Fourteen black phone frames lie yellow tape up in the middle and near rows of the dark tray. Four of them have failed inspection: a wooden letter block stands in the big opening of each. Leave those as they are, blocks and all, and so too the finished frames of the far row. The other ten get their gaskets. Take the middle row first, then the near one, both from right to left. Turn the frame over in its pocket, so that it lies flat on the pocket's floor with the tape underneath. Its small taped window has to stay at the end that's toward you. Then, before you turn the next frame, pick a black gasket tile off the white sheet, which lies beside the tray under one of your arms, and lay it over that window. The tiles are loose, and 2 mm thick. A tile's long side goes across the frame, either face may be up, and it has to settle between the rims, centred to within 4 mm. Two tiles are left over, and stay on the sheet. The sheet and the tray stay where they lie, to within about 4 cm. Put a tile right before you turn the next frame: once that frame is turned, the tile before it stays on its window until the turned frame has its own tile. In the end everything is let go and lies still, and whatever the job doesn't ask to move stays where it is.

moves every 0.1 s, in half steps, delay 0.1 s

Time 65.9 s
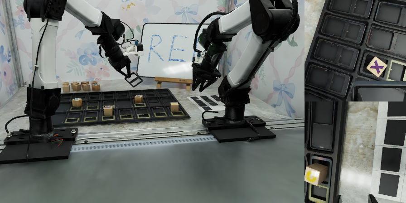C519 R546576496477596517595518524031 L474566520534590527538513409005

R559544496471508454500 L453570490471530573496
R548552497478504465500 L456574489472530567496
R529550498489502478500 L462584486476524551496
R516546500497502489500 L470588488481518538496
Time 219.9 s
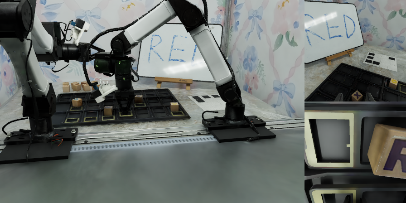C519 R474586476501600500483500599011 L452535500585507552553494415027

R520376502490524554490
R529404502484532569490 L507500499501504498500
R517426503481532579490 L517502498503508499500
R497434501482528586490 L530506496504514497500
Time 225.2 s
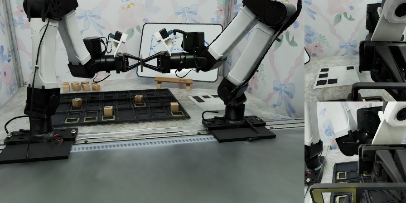C519 R490543480400505498498502600011 L491543495600495503502498400005

R499498502500500500521
R499498502500500500518
L499496497
L499494497
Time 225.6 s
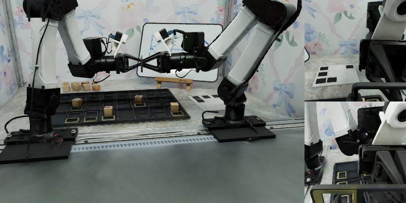C519 R490543480400505498498503600031 L491544495600496503502496400005

L499494497
L499496497
R518500501
R537500500
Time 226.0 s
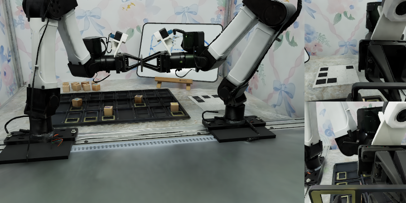C519 R490542480400505498498503600031 L491543495600495502502497400005

R569504504493506496500
R591518501487510490500
R589548509469522478500 L494510499493492505496
R574574516451532468500 L491520500486482508496
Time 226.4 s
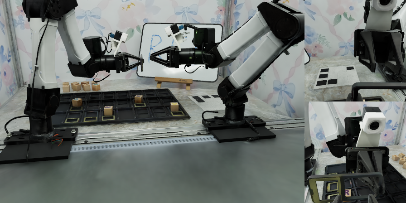C519 R503537486401502511511500599031 L491543494600495503503498400005

R562596525437538460500 L485532498479472518496
R560604536430546457500 L483546502472466526496
R565594548431554455500 L480560507468460537496
R568586547436556455500 L476574510464458548496
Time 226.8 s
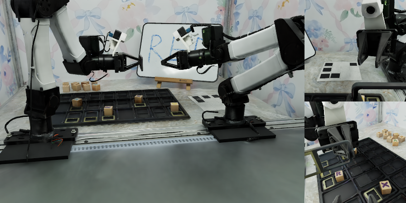C519 R512546491407524529534520592031 L489543492599502516516493401005

R572586547436556455500 L473590508462460559496
R577586547437554453500 L468602505459462569496
R579588547436552450500 L465606506462468577496
R579582544438550451500 L461600504464474585496
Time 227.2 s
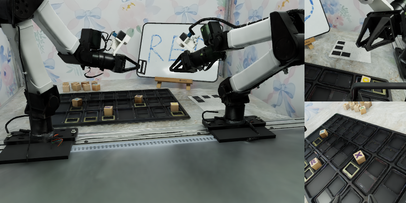C519 R522555500426553542563532571031 L487550493591530530535488407005

R581578540441546449500 L456598496468484590496
R581572539442544447500 L451596489470490595496
R584570538443540445500 L446598481470498598496
R585568536443538445500 L444602478471504601496
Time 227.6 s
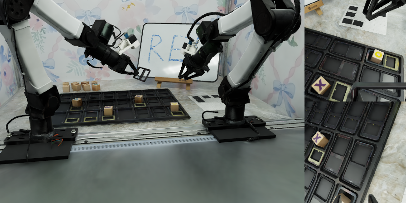C519 R533566510453581535584529545031 L485557494570564531544496410005

R586564534446534445500 L438598475472512599496
R584562531448530446500 L438588472475518598496
R579558523450524447500 L437576474478524593496
R576554515452520450500 L438566472480528590496
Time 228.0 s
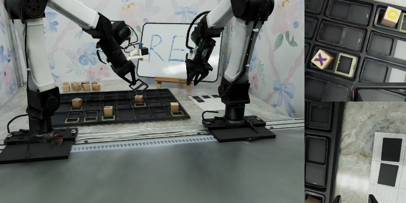C519 R544574519481597518596514526031 L481567493539590521536506407005

R561560502461514460500 L438568472479528582496
R548566492469510469500 L441570474480528576496
R532562479478508481500 L446580477483522559496
R521552479485506489500 L453584481486516545496
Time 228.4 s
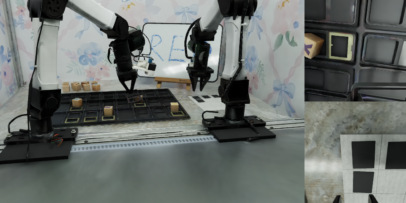C519 R550583522498600504598502521031 L477577492510599512520510403005

R513538484491506495500 L462572486491508529496
R511536481491504495500 L469564485491504520496
R507532479490504497500 L477552487492502514496
R508526477490504497500 L484544488493500512496
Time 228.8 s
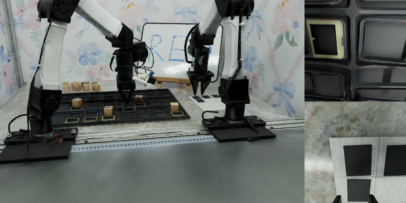C519 R551586523499600504598500520031 L475584491502599510516510402005

R506520476490504497500 L484534488492500509496
R507520474490504497500 L483530486491500511496
R508520473490504497500 L481526485490500510496
R508520473489504496500 L481524485490500510496
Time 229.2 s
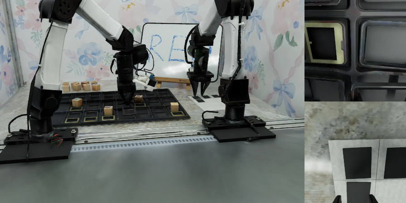C519 R551587523499600505598500520031 L475585492502599512516511402005

R506516476490502497500 L479524484490500510496
R503508486494502499500 L479524484489498512496
R502504488 L479522484491498511496
R502500492 L484512488493498508496
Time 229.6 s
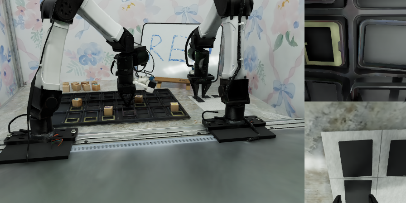C519 R551589521500600501598500519031 L474588491500600509515509402005

R500500496 L489504491495498504496
L493500496
hold
hold
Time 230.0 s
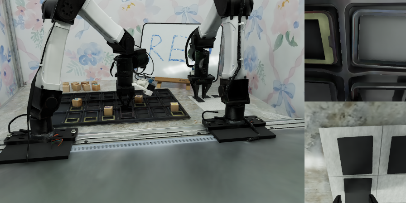C519 R551589520500600500598500519031 L473589490498600508515508401005

hold
hold
hold
R502508501500500500512 L502498501500500500523
R503516502500500500512 L502498501500500500523
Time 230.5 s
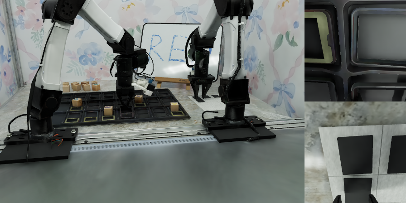C519 R551589520500600500598500519036 L473589490498600507515508401010

R505520503500500500507 L502498501502500501517
R504522505
R502516508
R500508509
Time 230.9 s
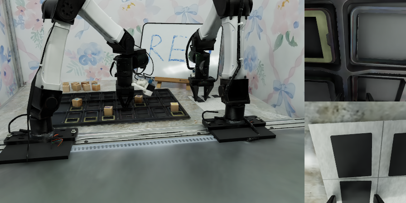C519 R552591519501600499598500518042 L473589490498600507515508401027

R499504511
R500504509
R500504509
R499504506
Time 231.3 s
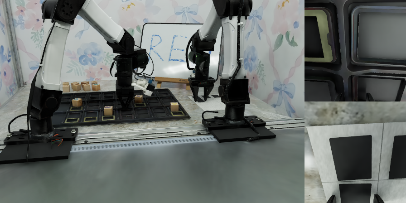C519 R552592520501600499598500518042 L473589490497600508515508401027

R499502506
R500502504
R500502504
hold
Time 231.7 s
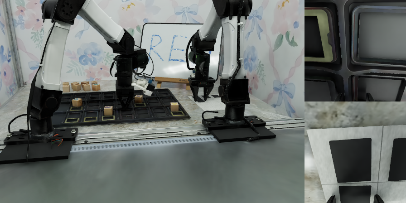C519 R552592520500600500598500518042 L473589490497600508515508401027

hold
hold
hold
hold
R500502500500500500481
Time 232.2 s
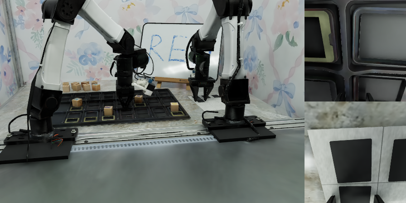C519 R552592520500600500598500518042 L473588490498600508515508402027

R501502498498500499481
R501502498499500497488
R501502498499500497494
R501502498499500497494
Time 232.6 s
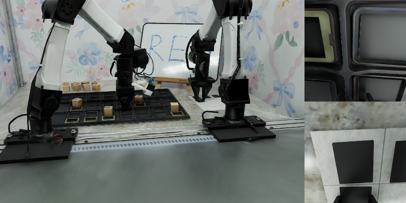C519 R552592521500600500598500518030 L473588490498600508515508402027

R501502498499500497494
R501502498499500497504
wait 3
R503482499 L500482500
R503464499 L500464500
R501422498 L497424501500496496500
R498380499 L491390500500492491500
R462372479504478500500 L471388502506476473500
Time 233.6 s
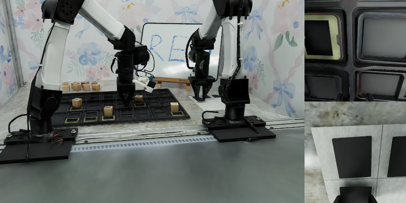C519 R552587521501600499598499518030 L474582491498600509516509402027

R431384448503458502500 L455402502507462458500
R402430413497436498500 L437432502507450447500
R393464401492426498500 L439456503507448442500
R391482407497424498500 L454464509512450438500
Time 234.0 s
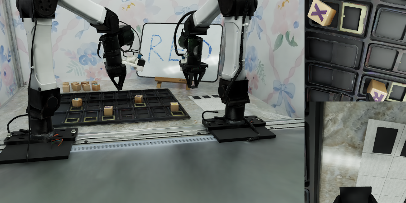C519 R540575515500600502592499540030 L465569492513598515536509407027

R394488411498424499500 L467458518517452432500
R394488411499424502500 L469450526524452429500
R393488417501424503500 L470444529529454427500
R387490416501424503500 L466440532536458428500
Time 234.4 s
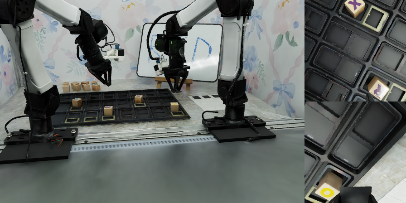C519 R520576499501600499562500578030 L454564493536588532565500424027

R377492420501424503500 L464436535540460428500
R369492422503424504500 L459430537546464430500
R368490421502426505500 L455424539550468432500
R371490423502432505500 L450414541559474435500
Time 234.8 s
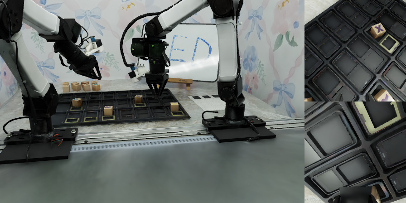C519 R502577487502600499530500595030 L445559496548570553580491440027

R373490424500438504500 L445406540566478439500
R389500431500446504500 L443404537570486448500
R407510437499454502500 L442398534572494458500
R445528455500470500500 L452400528567502471500
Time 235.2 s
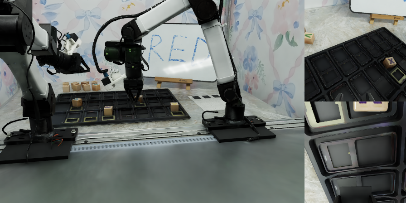C519 R480580474501600500494500600030 L432551503550536579587479455027

R465540473499482502500 L463406521563508482500
R484536488501490503500 L478420511553512491500
R491532495500494504500 L483434502545512498500
R494522494 L485442498538512501500
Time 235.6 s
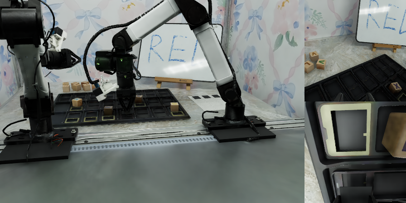C519 R477588471501600499487501599030 L425543507552514584585480451027

R494514494 L484452496535510503500
R494504494 L492466493526508503500
R497498494 L499474490520506505500
R501496494 L505480487516506504500
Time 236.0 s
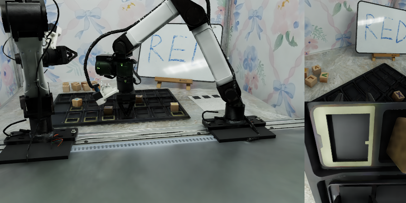C519 R476590471500600500487500599030 L422538508554506584583484447027

R501494494 L502488488513504505500
R504494493 L501492489509502505500
R504494493 L500494491509502505500
R503494495 L500494491507502504500
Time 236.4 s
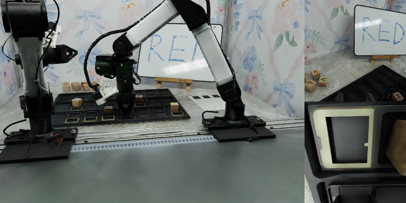C519 R476590471500600500486500599030 L423537508555504583583486446027

R503494495 L501494494505500503500
R503494495 L500494496
R503494495 L501496498
R503496495
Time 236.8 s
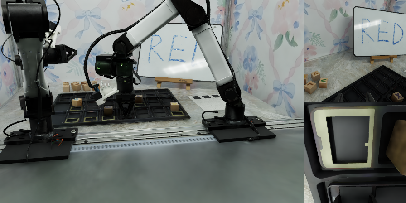C519 R476590471500600500486500599030 L423536507555502583583488445027

R504494497
R504496497
R504496497
R501496498
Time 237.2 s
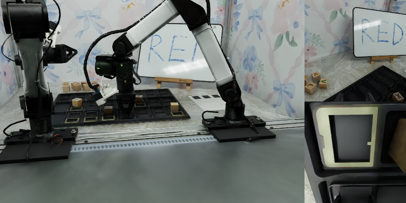C519 R476590471501600500486500599030 L423536507555502583583488445027

R497496501
R495496502
R494496503
R495496502
R494496503
R495496502
R495496502
R495496502
R496498503
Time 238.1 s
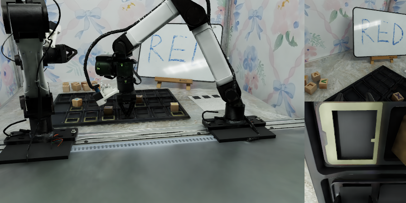C519 R476590471501600500485500599030 L423536507555502583583488445027

hold
hold
hold
R500500500500500500514
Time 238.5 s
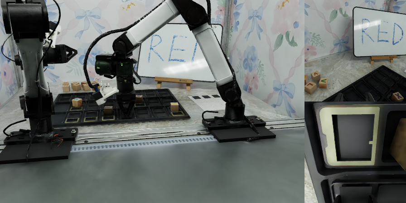C519 R476590471500600500486500599030 L423536507555502583583488445027

R500500500500500500506
hold
hold
hold
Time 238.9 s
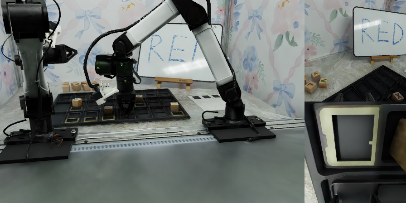C519 R476590471500600500486500599037 L423536507555502583583488445027

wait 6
R500482500
R500464500
R497420498
R488382500
R440398501499500513500
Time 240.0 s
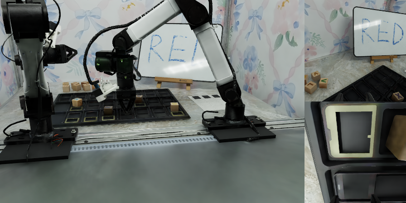C519 R474582471499600500486500599037 L423537507555503583583488445027

R403436496497500521500
R380492490494500524500
R365536487492498523500
R374570487491498520500
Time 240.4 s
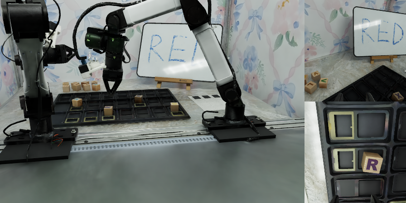C519 R458571472484599500485498599037 L423537507555503583583488445027

R381576491493500521500
R410576493494502519500
R432576494497502517500
R457568494499502511500
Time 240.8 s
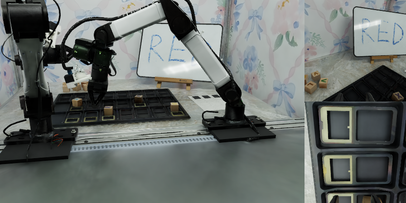C519 R445581471475597497484499599037 L423537507555503583583488445027

R474568493
R483564493
R488558493
R491548492
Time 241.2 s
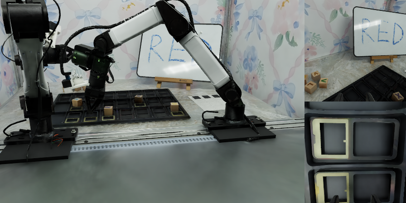C519 R443586472472596498484498599037 L423537507555503583583488445027

R492540493
R493536492
R496536491
R496538491496502495500
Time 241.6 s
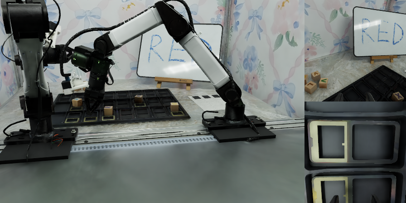C519 R442586472471596498484497599037 L423537507555503583583488445027

R498538492496502495500
R498532492
R498516495
R497502498
